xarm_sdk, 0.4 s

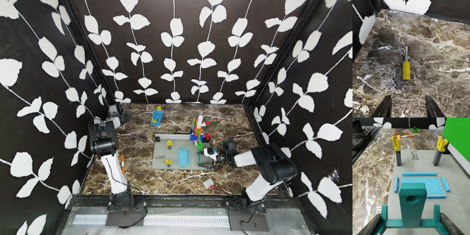R 227 -87 63, 5 95 -32, 100 -4 2, 67. L 541 451 62, 69 16 -70, 25 -97 3, 41. Camera -124 59 883, 63 0 -77, 1 -100 1
right.set_servo_cartesian([227.2, -87.1, 63.4, 176.9, -71.4, 90.3])
right.set_gripper_position(617)
left.set_servo_cartesian([540.7, 450.6, 62.5, 177.9, -45.3, 16.2])
left.set_gripper_position(375)

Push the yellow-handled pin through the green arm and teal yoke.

right.set_servo_cartesian([224.1, -80.9, 77.8, 171.6, -74.6, 97.5])
right.set_gripper_position(242)
left.set_servo_cartesian([543.4, 457.9, 58.0, 179.5, -45.0, 15.7])
left.set_gripper_position(371)
